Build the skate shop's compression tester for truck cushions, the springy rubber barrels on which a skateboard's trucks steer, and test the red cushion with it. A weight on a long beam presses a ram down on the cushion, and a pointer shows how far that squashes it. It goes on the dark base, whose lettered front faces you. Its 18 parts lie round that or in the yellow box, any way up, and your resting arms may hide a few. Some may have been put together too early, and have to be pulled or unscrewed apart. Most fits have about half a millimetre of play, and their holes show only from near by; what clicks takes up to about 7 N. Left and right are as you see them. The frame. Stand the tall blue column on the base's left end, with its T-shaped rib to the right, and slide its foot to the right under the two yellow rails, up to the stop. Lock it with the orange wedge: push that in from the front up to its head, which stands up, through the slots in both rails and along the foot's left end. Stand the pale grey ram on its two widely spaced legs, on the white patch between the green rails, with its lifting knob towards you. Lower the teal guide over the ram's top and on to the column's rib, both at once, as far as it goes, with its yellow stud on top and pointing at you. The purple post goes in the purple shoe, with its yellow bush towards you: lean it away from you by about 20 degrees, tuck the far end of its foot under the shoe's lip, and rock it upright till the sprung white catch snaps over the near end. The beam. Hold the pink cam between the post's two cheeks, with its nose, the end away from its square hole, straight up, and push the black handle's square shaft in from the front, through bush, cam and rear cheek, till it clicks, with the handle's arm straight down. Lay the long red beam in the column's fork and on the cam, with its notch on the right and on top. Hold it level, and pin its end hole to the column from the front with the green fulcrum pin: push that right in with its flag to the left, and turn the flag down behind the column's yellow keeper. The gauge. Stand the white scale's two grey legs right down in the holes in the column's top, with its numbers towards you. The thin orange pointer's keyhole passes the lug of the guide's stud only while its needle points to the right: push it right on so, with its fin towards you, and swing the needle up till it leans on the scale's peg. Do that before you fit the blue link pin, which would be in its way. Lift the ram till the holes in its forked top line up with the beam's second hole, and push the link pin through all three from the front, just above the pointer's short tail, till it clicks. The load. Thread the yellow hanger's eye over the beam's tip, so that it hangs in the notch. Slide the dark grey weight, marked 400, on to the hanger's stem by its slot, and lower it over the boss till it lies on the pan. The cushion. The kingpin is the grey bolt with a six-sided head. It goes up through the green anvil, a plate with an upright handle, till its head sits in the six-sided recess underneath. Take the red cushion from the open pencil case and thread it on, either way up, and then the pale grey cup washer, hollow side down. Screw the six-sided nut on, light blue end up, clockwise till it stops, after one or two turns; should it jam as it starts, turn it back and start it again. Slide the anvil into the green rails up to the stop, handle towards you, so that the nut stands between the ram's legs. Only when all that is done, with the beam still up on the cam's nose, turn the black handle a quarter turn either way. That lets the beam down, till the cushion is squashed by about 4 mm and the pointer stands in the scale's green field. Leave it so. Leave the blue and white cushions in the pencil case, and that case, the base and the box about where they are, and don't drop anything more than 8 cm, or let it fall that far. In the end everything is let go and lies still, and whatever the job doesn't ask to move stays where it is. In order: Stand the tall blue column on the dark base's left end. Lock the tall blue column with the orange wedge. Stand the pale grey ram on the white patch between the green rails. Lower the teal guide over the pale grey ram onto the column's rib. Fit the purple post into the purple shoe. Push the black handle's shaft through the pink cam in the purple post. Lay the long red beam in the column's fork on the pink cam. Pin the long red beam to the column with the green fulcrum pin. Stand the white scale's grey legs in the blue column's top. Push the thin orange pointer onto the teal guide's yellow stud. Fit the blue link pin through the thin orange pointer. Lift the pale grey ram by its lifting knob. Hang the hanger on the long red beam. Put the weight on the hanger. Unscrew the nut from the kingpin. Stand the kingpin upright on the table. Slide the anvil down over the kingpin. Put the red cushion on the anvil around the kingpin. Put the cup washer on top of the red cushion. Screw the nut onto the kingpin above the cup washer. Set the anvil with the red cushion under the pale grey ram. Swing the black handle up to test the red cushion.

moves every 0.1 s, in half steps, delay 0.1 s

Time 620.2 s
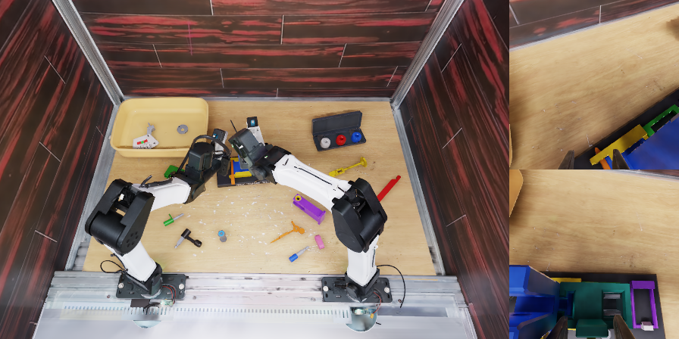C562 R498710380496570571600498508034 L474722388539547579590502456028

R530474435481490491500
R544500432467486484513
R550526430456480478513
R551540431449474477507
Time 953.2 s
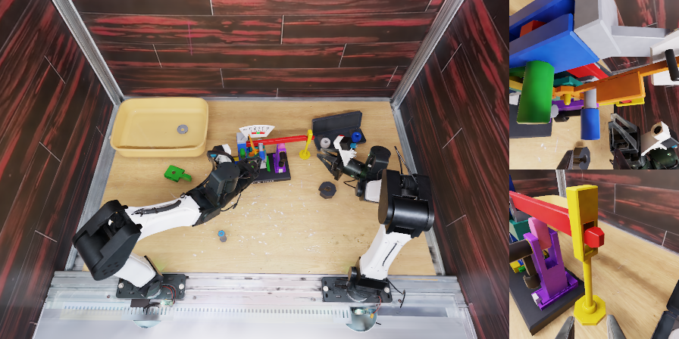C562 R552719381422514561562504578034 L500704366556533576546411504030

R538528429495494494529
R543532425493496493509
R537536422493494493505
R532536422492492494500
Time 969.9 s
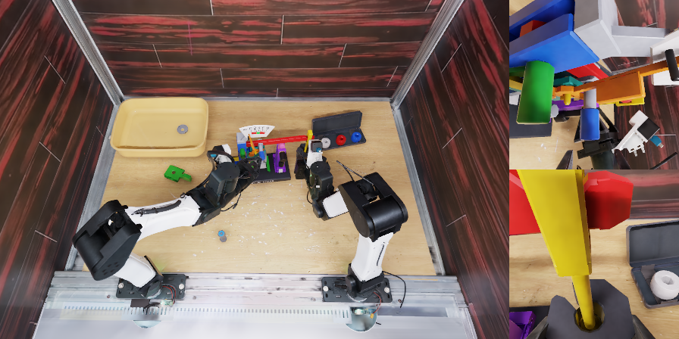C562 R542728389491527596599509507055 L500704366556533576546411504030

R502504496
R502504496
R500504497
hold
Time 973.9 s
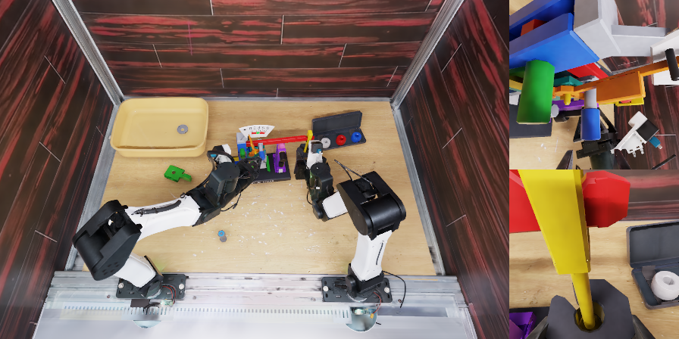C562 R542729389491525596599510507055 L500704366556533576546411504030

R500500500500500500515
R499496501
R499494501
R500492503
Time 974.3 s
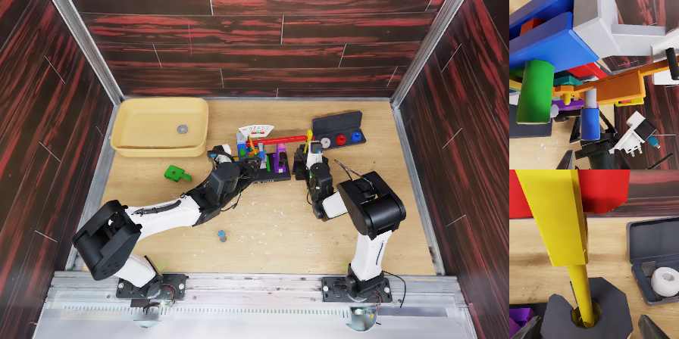C562 R542730388491527596599509507071 L500704366556533576546411504030

R500492503
R500492503
R499492501
R499492501
R499494501
R500496500
hold
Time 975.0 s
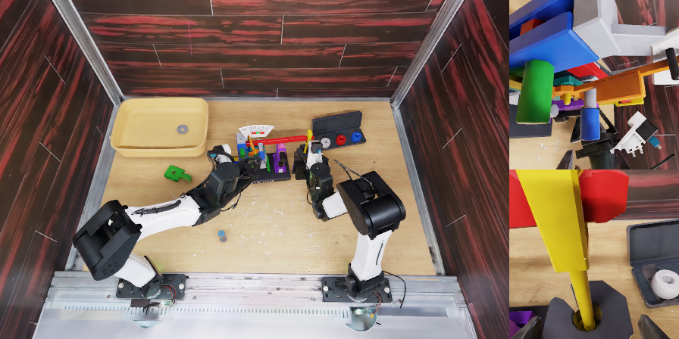C562 R542729389491526596599509507071 L500704366556533576546411504030

hold
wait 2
R502498487 L484474501511504506506
R503494473 L470448503522510512506
R503492470 L469442502525512512500
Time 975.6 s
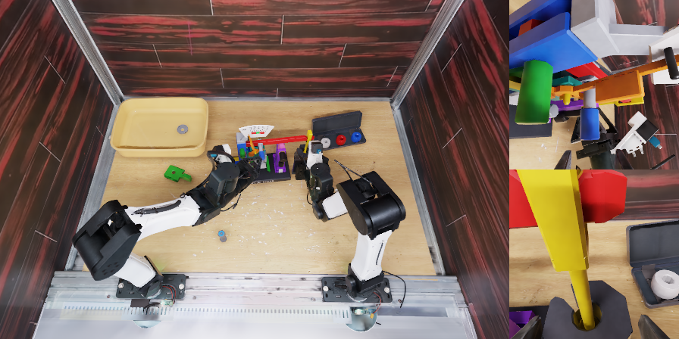C562 R542730388491526596599509507071 L499703366556532576547412502033

R501476466 L457436504533514516500
R501464466507502502500 L455448501536518521500
R503466473507502502500 L450458499540520526500
R502474487506502503500 L450454499546522526500
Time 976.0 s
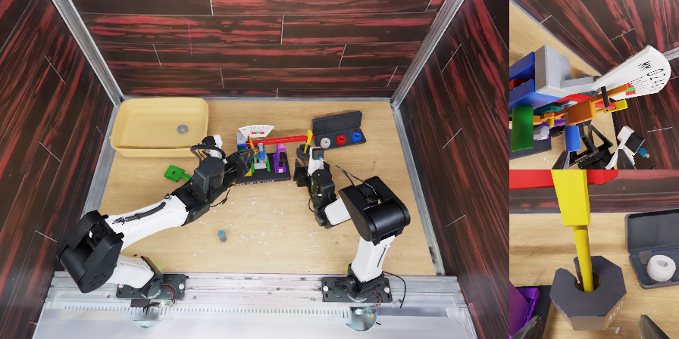C562 R542730382491528596599509507071 L494695367558525578552415489035

R504480499 L453460497547526525500
R503484500 L456468497550528525500
R503484500 L458478495551528523500
R503484500 L462480494553530522500
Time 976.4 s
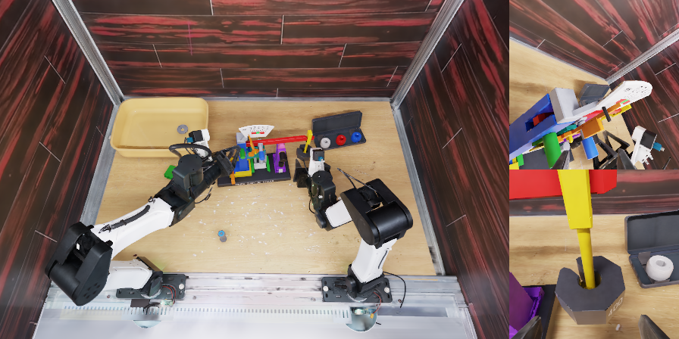C562 R542729381490527596599509507071 L482691369562517577561428467035

R503486500 L462482491554530523500
R503490500 L462482491556530522500
R501498499 L464486490557532521500
L465494489557532521500
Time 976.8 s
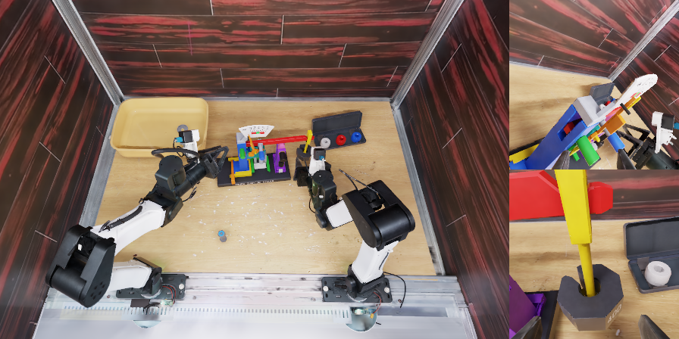C562 R542726381491525596599510507071 L474692371568510573564444448035

R501504499 L466504490557532524500
R501504499 L468506486557532524500
L482494484545528516500
L485490481543526515500
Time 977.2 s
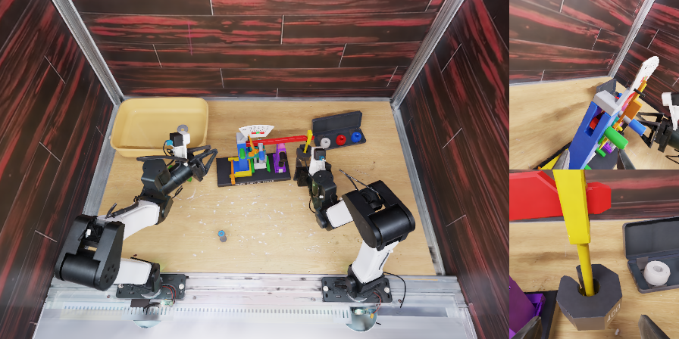C562 R543726381491525596599510507071 L466696372574503567563463431035

L487492482540524514500
L479502486538520514500
L486506488528516512500
L489500485524516511500
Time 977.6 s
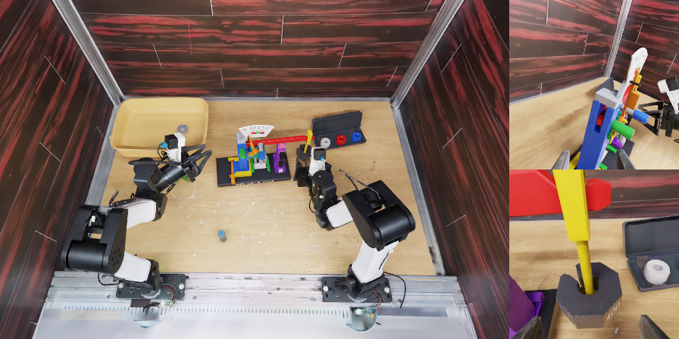C562 R543727381491525596599510507071 L462695372579497561559477422035

L491498487522514509500
L486502491522512509500
L486504494519512509500
L486502494519512509500
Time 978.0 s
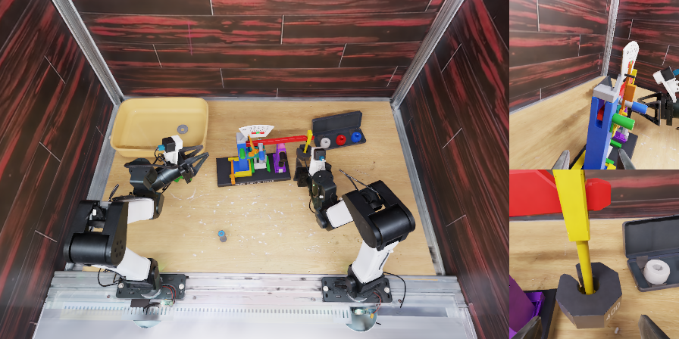C562 R543727381491525596599510507071 L460696371583495556555488417035

L486498494521510508500
L492496497517508506500
L497494497513506505500
L499492499508506503500
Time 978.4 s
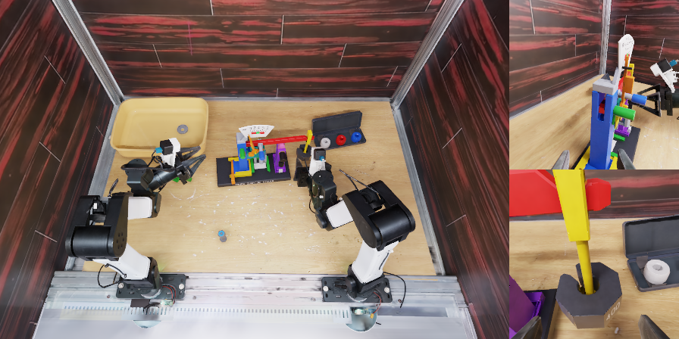C562 R543727381491525596599510507071 L458697371585495552552495415035

L497492500507504502500
L497492503506502500500
L497494503
L497496503
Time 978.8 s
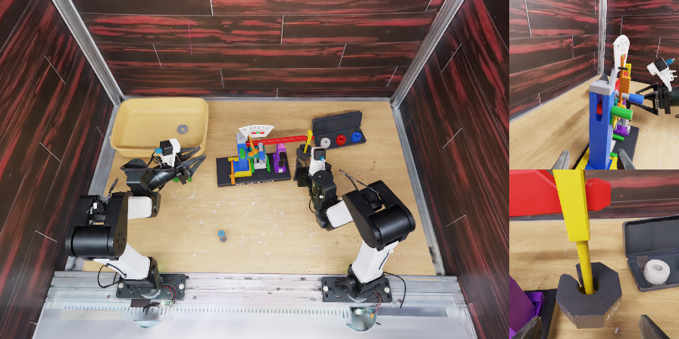C562 R543727381491525596599510507071 L458697370586494551551497414035

hold
hold
hold
hold
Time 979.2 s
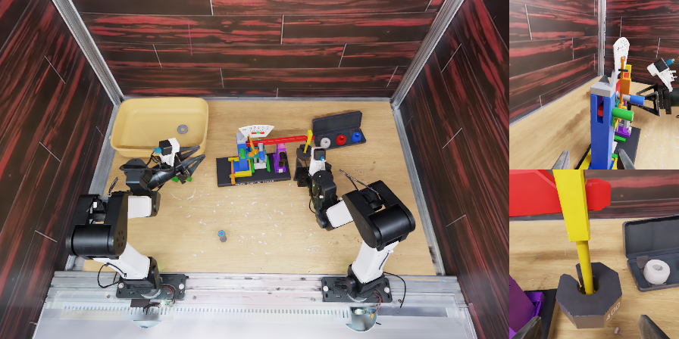C562 R543727381491525596599510507071 L458696371586493550550499414035

hold
R485490475488494505468
R472478449477488510468
R475480452478488512483
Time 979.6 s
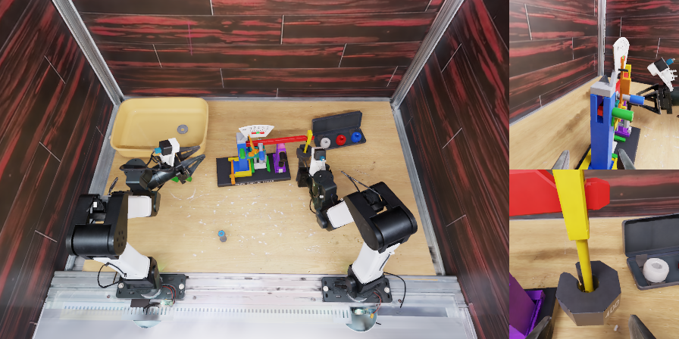C562 R542725379490527596599511507048 L458696371586493550550499414035

R467490443467486514500
R464522435451484512500
R470530446456488508500
R464512446456488508500
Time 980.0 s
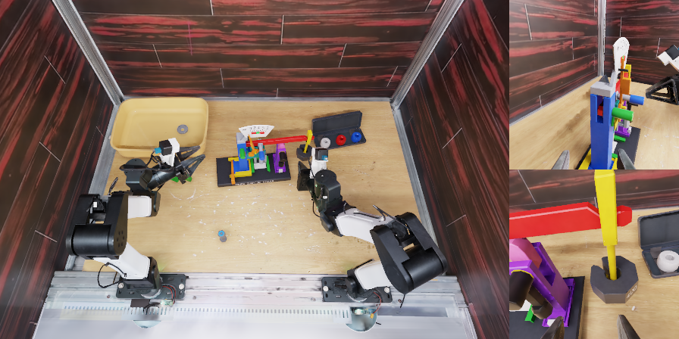C562 R538718371481534592597520513039 L458696371586493550550499414035

R460510445450488508500
R449498433444488510500
R446488430443488512500
R445498428437492506500
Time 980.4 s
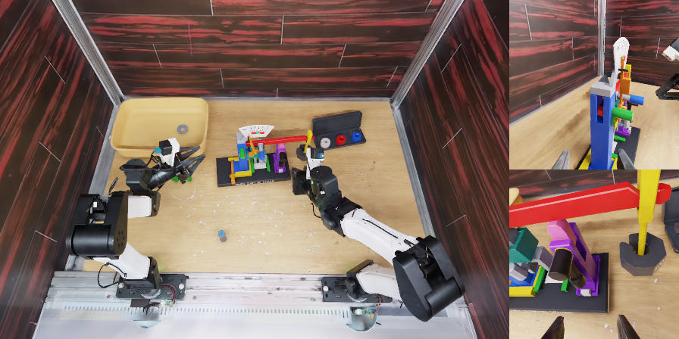C562 R530714364472549583595528515039 L458696371586493550550499414035

R448510426433494501500
R447512424431496499500
R446516427431500496500
R444522427431502490500
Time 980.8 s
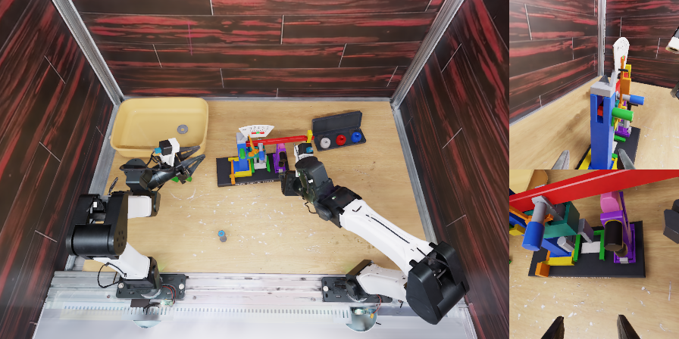C562 R519708355464566566592537513039 L458696371586493550550499414035

R441522427433504489500
R441522430437508485500
R441522432440510482500
R461524446453510481500
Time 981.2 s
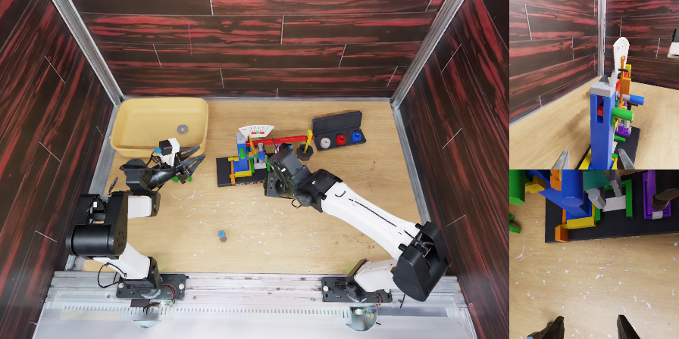C562 R506707346465583544593537504039 L458696371586493550550499414035

R463528447457512480500
R460530447458512478500
R451526450461512479500
R448534447463512477500
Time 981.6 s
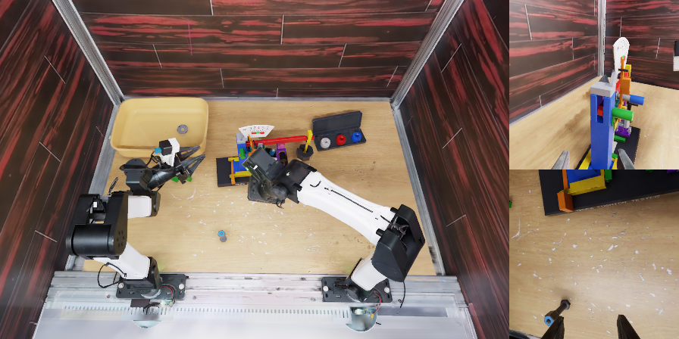C562 R497709340472592529595530495039 L458696371586493550550499414035

R453538446466514475500
R450540443467512473500
R449544441470512473500
R451546441473512473500
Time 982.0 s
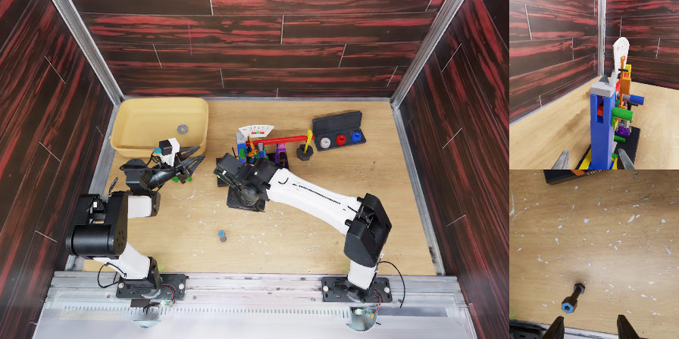C562 R486712334479596518597523489039 L458696371586493550550499414035

R460546445474514472500
R479538457480512475500
R487536463484510477500
R496534466485510478500
